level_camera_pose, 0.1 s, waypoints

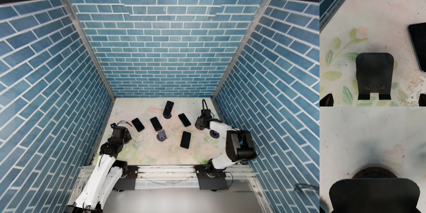R 381 807 486, 20 84 50, 89 5 -45, 68. L -286 722 321, -28 74 61, 89 -3 45, 93. Camera 871, 0 77 64, 100 0 0
R595702371520584550589505455068 L429680330472574561589497545093

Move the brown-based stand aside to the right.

R595701372520584551589506455055 L428680330472574562589496546093
